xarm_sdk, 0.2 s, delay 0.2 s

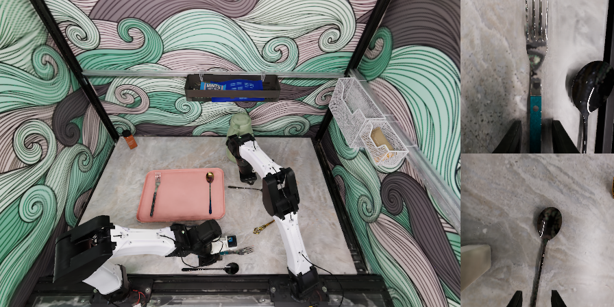R 411 -159 72, 0 -27 -96, -100 -5 1, 32. L 117 -24 18, 5 -48 -88, -99 -12 2, 33. Camera -116 -58 877, 65 -1 -76, -1 -100 1
right.set_servo_cartesian([410.7, -159.5, 71.6, 179.2, -15.4, -86.7])
right.set_gripper_position(301)
left.set_servo_cartesian([116.5, -24.0, 18.4, 178.9, -28.9, -82.4])
left.set_gripper_position(303)

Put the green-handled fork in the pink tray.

right.set_servo_cartesian([410.6, -159.5, 71.6, 179.1, -15.5, -86.6])
right.set_gripper_position(310)
left.set_servo_cartesian([121.2, -38.7, 15.3, 179.7, -31.7, -83.5])
left.set_gripper_position(308)
